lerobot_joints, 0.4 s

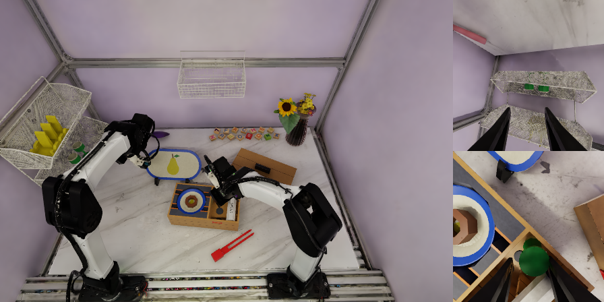R joints 39 99 66 -34 0 0, 301 -50 84, 29 24 -92, 63 -78 0, 51. L joints -13 108 99 -68 -53 102, 412 345 231, 31 74 -59, -94 33 -8, 48. Camera -125 -61 881, 63 -2 -77, -2 -100 0
{"right_j1.pos": 38.8, "right_j2.pos": 99.0, "right_j3.pos": 65.9, "right_j4.pos": -33.5, "right_j5.pos": -0.2, "right_j6.pos": 0.0, "right_grip.pos": 55, "left_j1.pos": -12.8, "left_j2.pos": 108.2, "left_j3.pos": 99.0, "left_j4.pos": -67.9, "left_j5.pos": -52.8, "left_j6.pos": 101.7, "left_grip.pos": 52}

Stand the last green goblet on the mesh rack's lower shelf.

{"right_j1.pos": 38.7, "right_j2.pos": 105.2, "right_j3.pos": 75.2, "right_j4.pos": -44.5, "right_j5.pos": -0.3, "right_j6.pos": -0.1, "right_grip.pos": 56, "left_j1.pos": -9.2, "left_j2.pos": 105.7, "left_j3.pos": 119.1, "left_j4.pos": -78.6, "left_j5.pos": -10.5, "left_j6.pos": 91.6, "left_grip.pos": 62}
